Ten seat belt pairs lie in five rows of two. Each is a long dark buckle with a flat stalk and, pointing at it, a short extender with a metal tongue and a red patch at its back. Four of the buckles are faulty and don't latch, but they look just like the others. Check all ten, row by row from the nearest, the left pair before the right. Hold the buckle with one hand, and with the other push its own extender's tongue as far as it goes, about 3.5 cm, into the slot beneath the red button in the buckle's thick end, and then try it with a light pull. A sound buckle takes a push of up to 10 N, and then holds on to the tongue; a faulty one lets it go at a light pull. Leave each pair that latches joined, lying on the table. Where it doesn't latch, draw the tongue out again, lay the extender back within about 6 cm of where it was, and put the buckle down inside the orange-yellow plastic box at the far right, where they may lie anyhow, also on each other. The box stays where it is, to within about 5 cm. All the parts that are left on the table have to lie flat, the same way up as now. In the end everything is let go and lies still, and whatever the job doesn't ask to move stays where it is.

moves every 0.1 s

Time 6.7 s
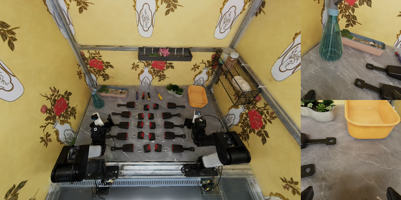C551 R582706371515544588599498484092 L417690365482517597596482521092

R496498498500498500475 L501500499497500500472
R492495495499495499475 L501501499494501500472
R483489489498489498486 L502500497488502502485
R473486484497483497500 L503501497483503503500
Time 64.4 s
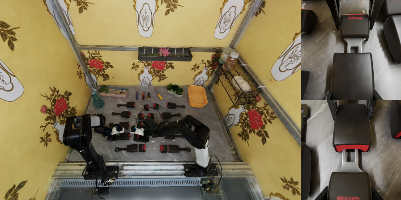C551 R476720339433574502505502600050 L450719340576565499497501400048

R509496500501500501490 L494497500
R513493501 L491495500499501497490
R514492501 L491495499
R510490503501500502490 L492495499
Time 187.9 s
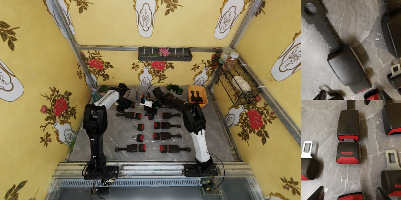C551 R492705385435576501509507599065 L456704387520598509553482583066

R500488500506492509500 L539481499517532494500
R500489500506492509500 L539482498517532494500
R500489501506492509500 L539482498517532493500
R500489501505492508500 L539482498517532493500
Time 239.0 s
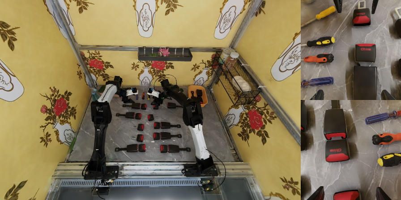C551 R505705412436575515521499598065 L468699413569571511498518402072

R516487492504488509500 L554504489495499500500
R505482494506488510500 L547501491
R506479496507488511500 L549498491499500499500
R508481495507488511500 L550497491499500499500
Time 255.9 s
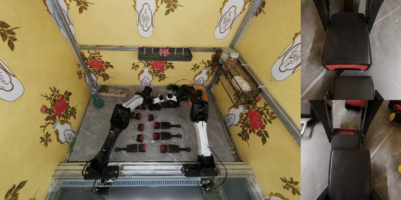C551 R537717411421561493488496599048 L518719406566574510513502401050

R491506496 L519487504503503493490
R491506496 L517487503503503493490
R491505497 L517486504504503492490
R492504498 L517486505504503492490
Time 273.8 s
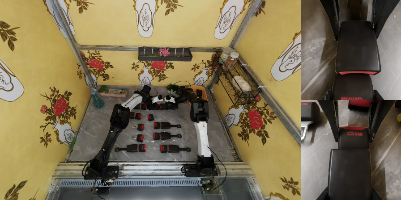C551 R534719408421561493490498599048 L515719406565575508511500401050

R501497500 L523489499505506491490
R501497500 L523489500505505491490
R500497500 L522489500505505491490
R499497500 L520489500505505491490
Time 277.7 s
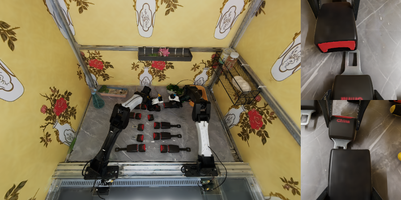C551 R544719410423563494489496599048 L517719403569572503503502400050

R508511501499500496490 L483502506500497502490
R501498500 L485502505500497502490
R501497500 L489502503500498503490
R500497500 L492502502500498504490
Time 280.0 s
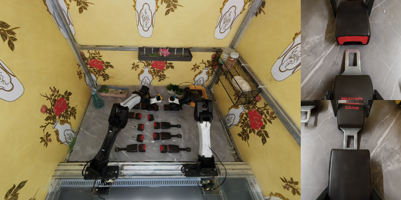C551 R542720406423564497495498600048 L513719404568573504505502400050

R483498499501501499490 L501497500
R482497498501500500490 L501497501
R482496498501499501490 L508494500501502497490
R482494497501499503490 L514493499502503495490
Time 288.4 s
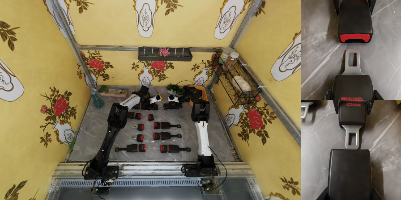C551 R542720409425566492488498599048 L512719406567574509512502401049

R487500502 L500496500
R487500502 L500496500
R483499501502499501490 L501496500
R480498500502498502490 L502496500
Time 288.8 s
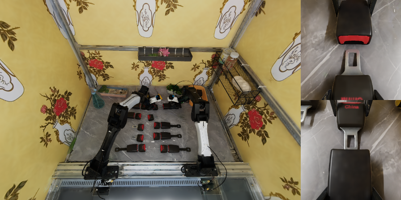C551 R541720410424564493490499599048 L511718406566574509512501401049

R476496499502498503490 L508494500502502497490
R475495498501497503490 L513492500503503495490
R480495498501498503490 L513491500503503494490
R481494498501498502490 L517492501503503494490
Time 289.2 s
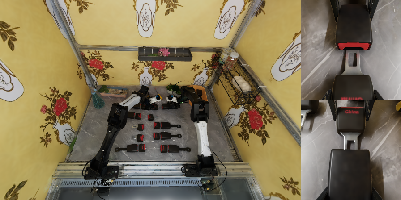C551 R539720409423563493489499599048 L511718406566575509513501401049

R480494498501498502490 L521492501503503494490
R479493498502498502490 L523492501503504493490
R480493498502497502490 L524492501503504493490
R480493498502497502490 L527493501503504492490
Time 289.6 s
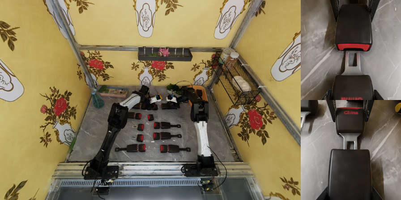C551 R538720409422562493490499599048 L511718406564576509513501401049

R480493498502497501490 L531494502504505491490
R481493498502497501490 L533494503504505490490
R481493498502497502490 L533494502505505489490
R480493498502497502490 L534494502505505488490
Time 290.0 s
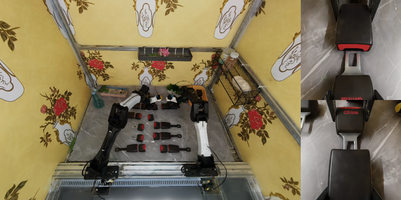C551 R538720409422562493490499599048 L511718406563577509514500401049

R480493497502497502490 L534494502506505488490
R480493498502497502490 L534494502506506488490
R481493498502497502490 L534494502506506488490
R481493498502497502490 L534494502506506488490
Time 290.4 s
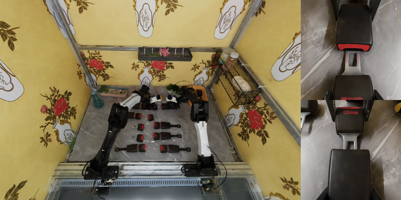C551 R538720409422562493490499600048 L511718406563577509514500401049

R481493498502497502490 L534494502506506488490
R481493498502497502490 L533494502506506488490
R481493498502496502490 L533494502506506488490
R481493498502496502490 L533494503506506489490
R481493498502496502490 L533494503506506489490
R481493498502496502490 L533494502506506489490
R485494498502497501490 L530495501505506489490
R493497500 L524495501504505490490
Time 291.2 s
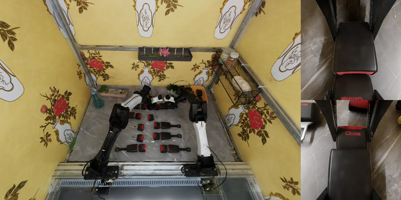C551 R533719409421561491487498599048 L515718406565575510513501401050

L518494502504504491490
R499498501 L517493501504504492490
R498498501 L516492501504504492490
R498498501 L516493501504504492490
R498498501 L516492501504504493490
R498498501 L516492501504505493490
R499498501 L516492501504505492490
R498498501 L516492501504505492490
R498498501 L516492501504504493490
R498498501 L516492501504504493490
R499498501 L516492501504504493490
R503499501 L512493500504504493490
R507500501501500498490 L508494500504504494490
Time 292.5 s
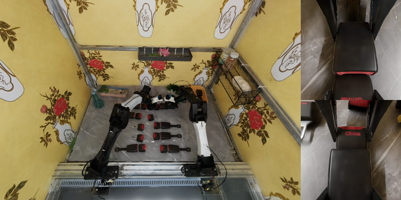C551 R533719409422561491487498599048 L515718406566575510513501401049

R513501502 L502496499503503494490
R518501503501500497490 L496497498503503495490
R523502503501500496490 L490499497502502497490
R526504503501500497490 L484500496501501500490
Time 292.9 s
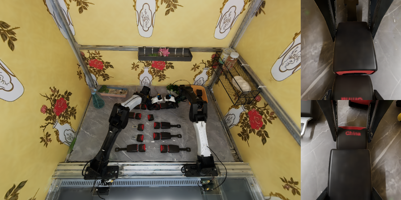C551 R534718409424565492485496599048 L516718406570571510512503401049

R527502502 L476501495499500503490
R528500503498503500490 L470503494498498505490
R530501503497505500490 L470499495498498506490
R531504502496506500490 L471495497497498507490
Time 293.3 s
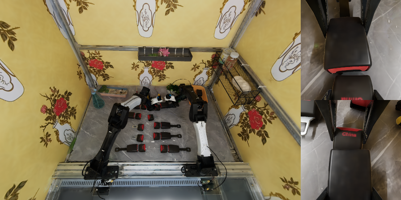C551 R535716409425566492483493598048 L516718405571569509510503401049

R532509502496506500490 L476495501497498507490
R532510501496506500490 L480495502497499507490
R530511501496505500490 L484495506499499506490
R528512500496505500490 L485498508500499505490
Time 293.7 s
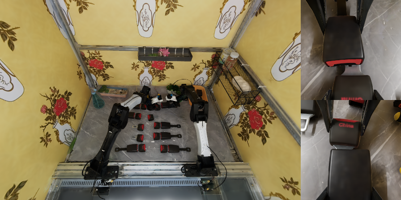C551 R537716410425565493485494599048 L516716404570571507508502400049

R526512500496505500490 L484506507500498505490
R525513500496505499490 L482509506500498505490
R524513500496505499490 L481510507500498504490
R524511501497504499490 L481509508500498504490
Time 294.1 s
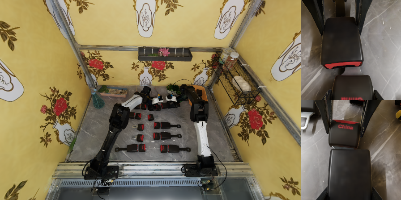C551 R538717410425565492485494599048 L517717403570572506507501400049

R524510502497504500490 L480508509500497504490
R524509502497505500490 L480505509501497504490
R524509502496505499490 L480503509501497504490
R522509501496504499490 L480503509501497504490
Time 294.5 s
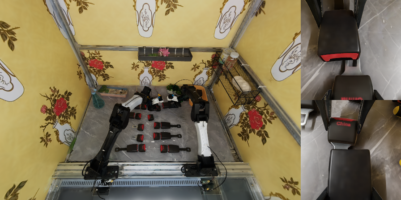C551 R541718410424565494487494599048 L517718403569572505507501400049

R515509499496503500490 L480503509501497504490
R506507497 L483503508501497504490
R499501498 L484503507500497504490
R496498498 L484503506500497503490
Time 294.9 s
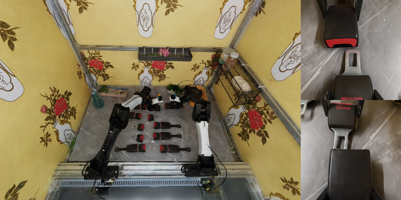C551 R545720410424565494490497599048 L516718404569572506506502400049

R496498498 L486503505500497503490
R497498499 L490503503499498503490
R498498500 L494503500499498503490
L497503498499499503490
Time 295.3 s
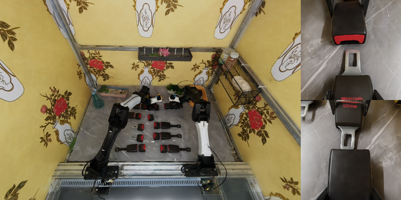C551 R544720410424565493489498599048 L514718405569572507508502400049

L497502498
R501498501 L498502498
L498502498
R501498501 L498502498
L499502498
L499502499
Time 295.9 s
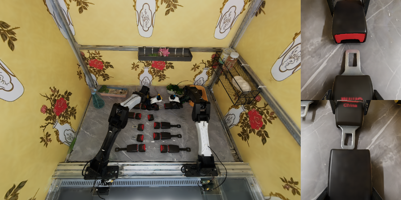C551 R544720410424565493489498599048 L514718405568573507508502400049

L500502499
L500502499
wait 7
R499499500 L500499499
R498500499 L500496499
R497500498501501500490 L500496499
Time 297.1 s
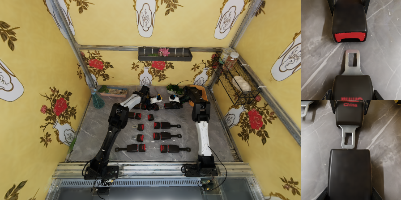C551 R544720410424565493489498599048 L513718405567573507508502400049

R497501498 L501495499
R496501497501502500490 L501495499
R495501497500503500490 L502495499
R493501497499503500490 L502495499
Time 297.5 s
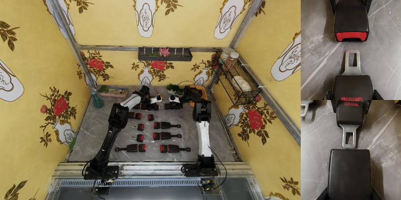C551 R544720409424565495491496599048 L513718405567574507509502400049

R492501497 L502495499
R488501497 L502495499
R485501497 L502495499
R481499496 L502495499
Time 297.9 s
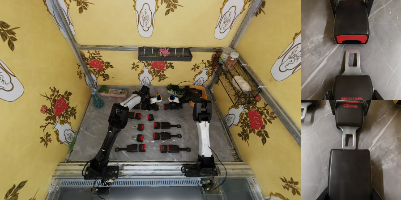C551 R542720409424565496492497600048 L513718405567574507509502400049

R479498496500500502490 L503495499
R480496496500499503490 L509493499501502496490
R482495497500499504490 L514491499502503494490
R484495497499500504490 L515491499502503494490
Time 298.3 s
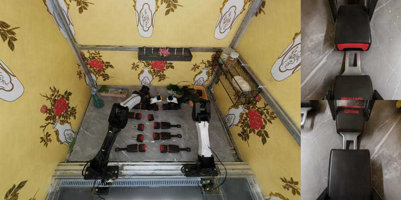C551 R540720408424565495492497600048 L513718405566575507509501400049

R483494497500500504490 L518491500503503493490
R482494497500499504490 L520492501503503493490
R481494497500499504490 L523491502503503493490
R481494497500499504490 L523491502503503493490
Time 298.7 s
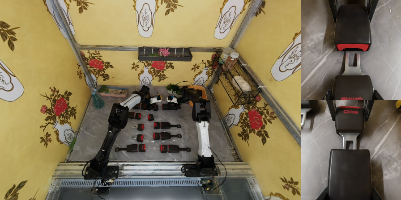C551 R539720408424565496492497600048 L512718405565575507510501400049

R481493497500498505490 L526492502503504492490
R482493496500498505490 L530493502504504490490
R486494497500499504490 L531493502504504490490
R490495498500500503490 L530493502504505490490
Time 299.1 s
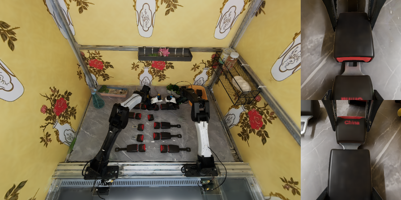C551 R536720408423563494491497600048 L514718405564576508510502401049

R491496498 L529492502504505489490
R492496498 L528492502503505489490
R492496498 L527492501503505489490
R492496498 L527492501503505489490
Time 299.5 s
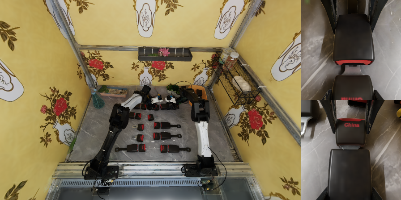C551 R536719408422563495491497600048 L514718405564576508510502400049

R492496498 L526492501503505489490
R493497498 L526492501503505489490
R494497498 L524492501503505489490
R497498499 L520491501503504491490
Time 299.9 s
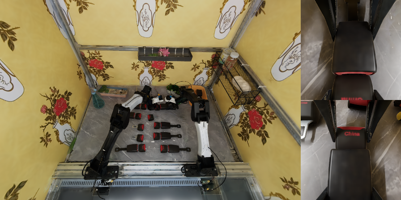C551 R534719407422562495491497600048 L516718405566575507509502400049

R498499500 L518491501503504491490
R497499499 L517491501503504492490
R496499499 L515491501503504493490
R495499499 L513491500503503494490
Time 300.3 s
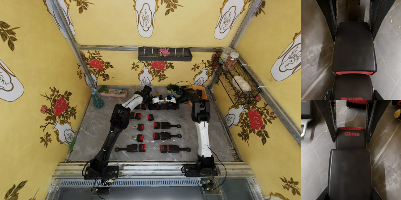C551 R536719408422562496492497600048 L517718406568573507509502400049

R494499498 L512491499503503495490
R493500498 L511491499503503495490
R493500498 L511491499503503495490
R493500498 L511491499503503496490
R493499498 L511492499503503496490
R493500498 L511491499503503496490
R493500498 L511491499503503495490
R493500498 L511491499503503496490
R493499498 L511491499503503496490
R493500498 L511491499503503496490
R498500498 L507492498503503496490
R502501499500499500490 L502494498502502497490
R508502499500499499490 L497495498502502498490
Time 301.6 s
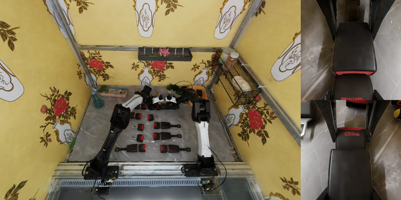C551 R536719408422562496493497600048 L518718406569572507508502400049

R513503500500499498490 L491497497501502499490
R518504501500499497490 L485499497501501502490
R522505502500499496490 L478500497500500504490
R523504503501499496490 L471501497499498507490
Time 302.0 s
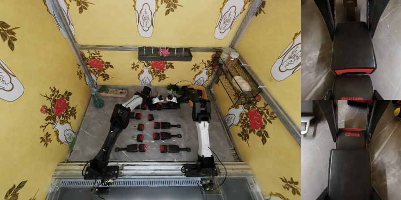C551 R538718408423563496492497600048 L519718406573568506506503400049

R524504504500500497490 L465502497498497509490
R525507505499500497490 L466498498498496510490
R525509506498499497490 L468495500497495511490
R524514505497500497490 L470494500497494511490
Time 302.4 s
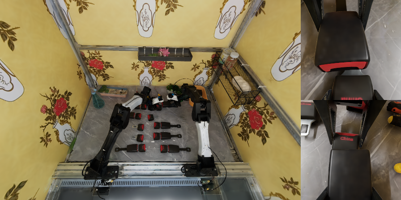C551 R538713409423563496489493599048 L519718405574567505504504400049

R524521501495500497490 L471496501497494511490
R522526497494501496490 L473497504497493510490
R521526499495501497490 L473498504497493510490
R521523499496501497490 L473500504498493510490
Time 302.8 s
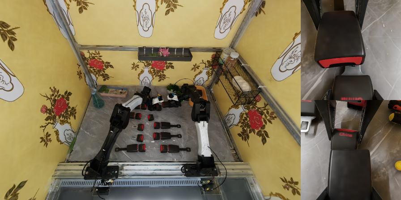C551 R539714410423563494487494599048 L519718404574568504503503400049

R521522500496501497490 L474503505498493510490
R520520501497502497490 L474503505498493510490
R520519501497502497490 L473503505498493510490
R520518500497502497490 L473503506498493510490
